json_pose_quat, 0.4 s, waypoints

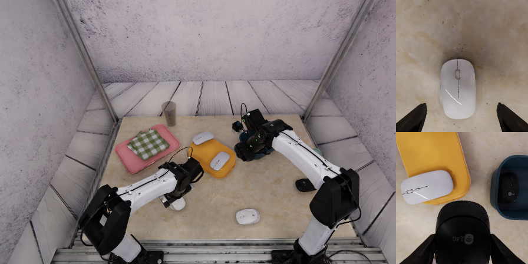R 374 -130 182, 35 15 -93, 54 -84 7, 61. L 238 169 71, 24 18 -96, 61 -80 0, 85. Camera -131 65 885, 66 1 -75, 0 -100 -1
{"right": {"position": [0.374, -0.130, 0.182], "rotation": [0.020, -0.939, -0.285, -0.191], "gripper": 0.061}, "left": {"position": [0.238, 0.169, 0.071], "rotation": [0.048, -0.937, -0.316, -0.142], "gripper": 0.085}}

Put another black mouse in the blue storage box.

{"right": {"position": [0.419, -0.175, 0.184], "rotation": [0.019, -0.938, -0.300, -0.173], "gripper": 0.021}, "left": {"position": [0.235, 0.177, 0.072], "rotation": [0.054, -0.933, -0.316, -0.163]}}
